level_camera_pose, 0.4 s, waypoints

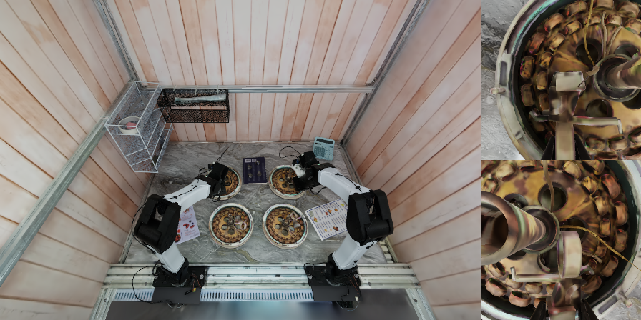R 273 827 511, -9 95 30, 97 1 26, 24. L -137 835 503, -10 87 48, 98 1 18, 10. Camera 907, -1 77 64, 100 2 0
R568707378491595530597501526024 L466709376490587548598501518010

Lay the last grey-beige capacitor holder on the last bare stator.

R568708379492595531596500526000 L466710377490587548598501519000
